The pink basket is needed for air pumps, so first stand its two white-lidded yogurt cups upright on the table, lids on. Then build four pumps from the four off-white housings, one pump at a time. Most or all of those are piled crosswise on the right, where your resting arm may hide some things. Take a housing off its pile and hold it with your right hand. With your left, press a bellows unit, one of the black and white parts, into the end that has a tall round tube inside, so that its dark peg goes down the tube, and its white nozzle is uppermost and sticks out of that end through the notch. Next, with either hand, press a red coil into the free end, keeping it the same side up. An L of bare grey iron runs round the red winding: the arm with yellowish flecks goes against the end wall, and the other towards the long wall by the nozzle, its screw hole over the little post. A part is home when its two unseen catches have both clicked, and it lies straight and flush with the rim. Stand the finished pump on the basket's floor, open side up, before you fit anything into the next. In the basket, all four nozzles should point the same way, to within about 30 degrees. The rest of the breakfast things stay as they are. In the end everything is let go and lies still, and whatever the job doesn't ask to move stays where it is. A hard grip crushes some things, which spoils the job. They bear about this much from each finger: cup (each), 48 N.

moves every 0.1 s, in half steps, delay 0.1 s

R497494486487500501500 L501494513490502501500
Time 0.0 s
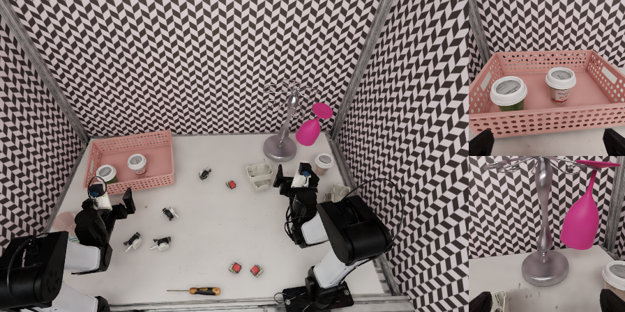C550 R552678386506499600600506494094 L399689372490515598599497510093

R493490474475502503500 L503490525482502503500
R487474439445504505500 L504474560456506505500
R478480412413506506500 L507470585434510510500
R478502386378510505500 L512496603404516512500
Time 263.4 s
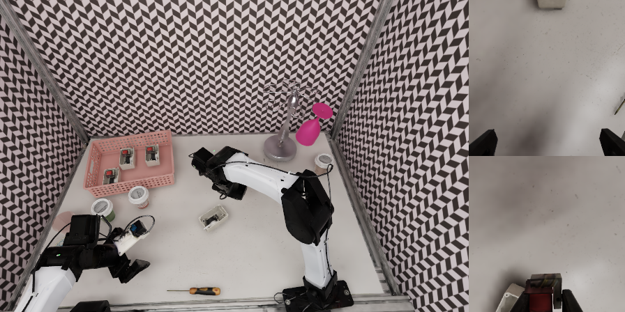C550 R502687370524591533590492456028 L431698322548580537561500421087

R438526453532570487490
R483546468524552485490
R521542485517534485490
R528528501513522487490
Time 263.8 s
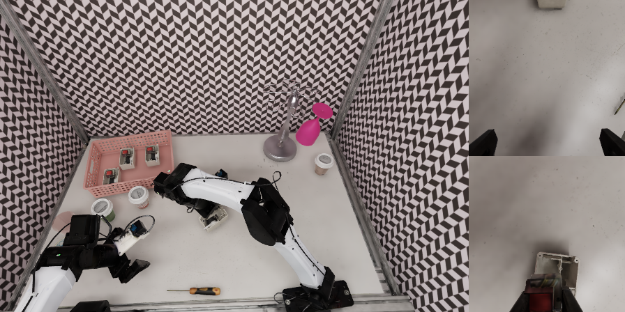C550 R483695361537586534570498429028 L431698322548580537561500421087

R522522502512512489490
R517522504509508489490
R514516504508504491490
R514512504507502490490
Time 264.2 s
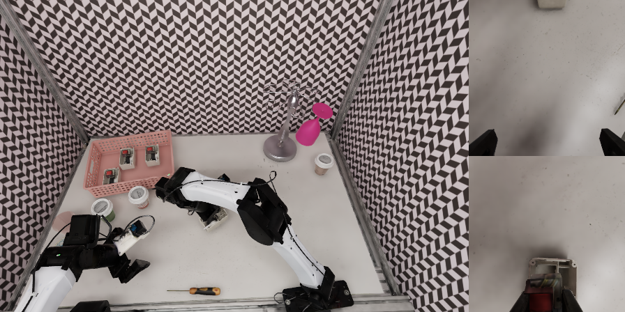C550 R484698361540585533565499424028 L431698322548580537561500421087

R514506504507502490490
R514502504507502490490
R515500503507502490490
R517500504507502490490
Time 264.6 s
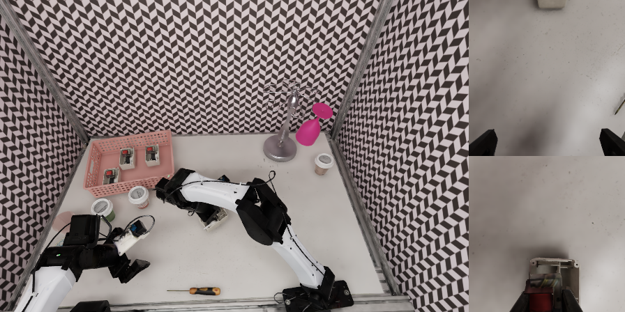C550 R484699361540585534565500424028 L431698322548580537561500421087

R516502501505502489490
R513502499502500489490
R509500497500500493490
R507498497
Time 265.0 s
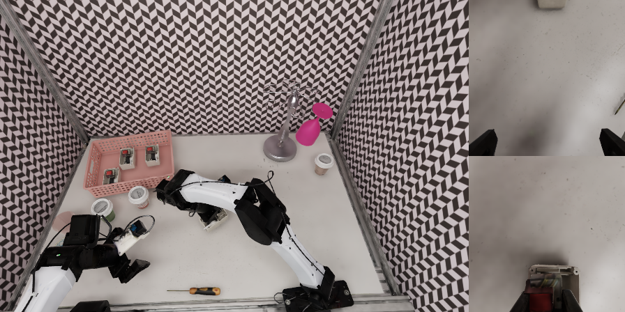C550 R485700362543583535564500423028 L431698322548580537561500421087

R503494499
R501494498
R498496499
R498496499
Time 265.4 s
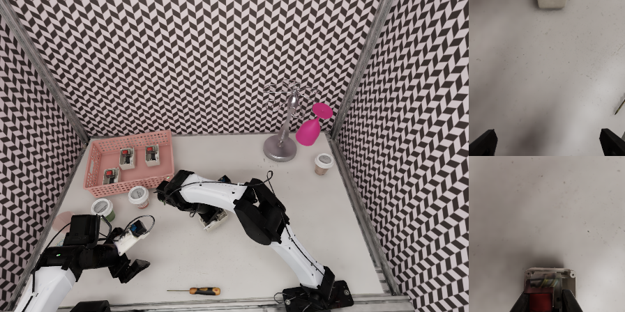C550 R486700362545582535564498423028 L431698322548580537561500421087

R497496501
R497496501
R497496501
R497496501
R497496501
R497496501
R497496501
R498506499498498499490
R500518496495498497490
R500526496494498494490
R500534496493498493490
R500538496493498493490
R499538497493498493490
R498530496493498496490
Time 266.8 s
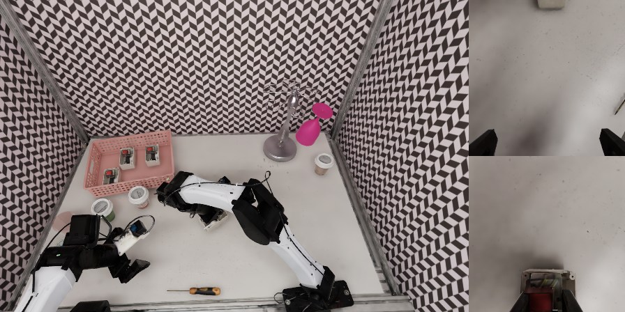C550 R486701361546582534564496423028 L431698322548580537561500421087

R498524496
R497520498
R497520498
R497520498
R497520498
R495518497
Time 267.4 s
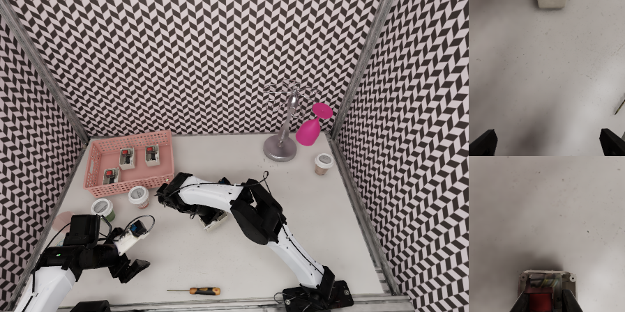C550 R487703361548581534564494424028 L431698322548580537561500421087

R497512498
R497504498
hold
hold
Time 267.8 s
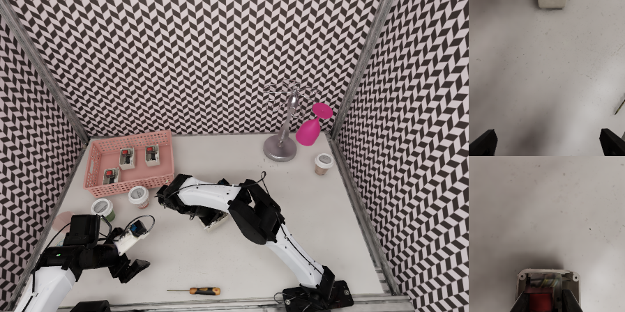C550 R486705361548582532564492424028 L431698322548580537561500421087

hold
R497500498503500499490
R493500493506500499490
R493502493506500499490
R491504492506500499490
R493504496506502499490
R496504500506502499490
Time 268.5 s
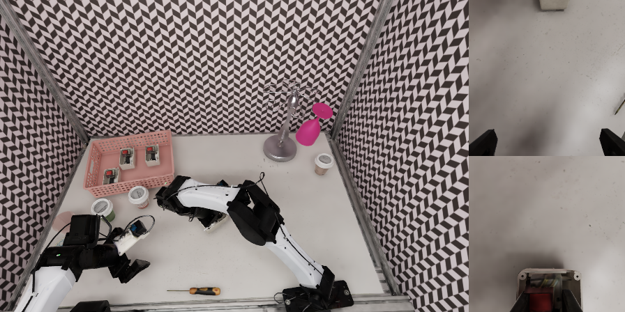C550 R485706360548582533565492424028 L431698322548580537561500421087

R497504501497502515490
R500504500490502530490
R500504500481502540490
R494504501472502546490
